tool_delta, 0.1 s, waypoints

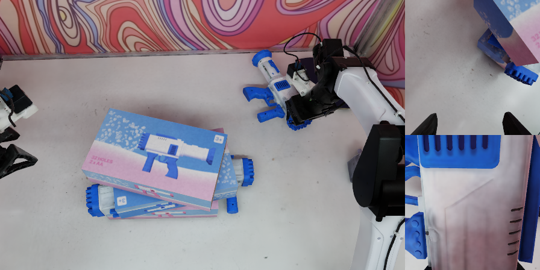R 269 736 472, -10 97 20, 93 3 36, 58. L -329 553 278, 36 87 33, 67 0 -74, 65. Camera 795, 1 87 49, 100 -2 0

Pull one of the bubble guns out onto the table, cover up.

R546503504493514517459 L505504492498503500501
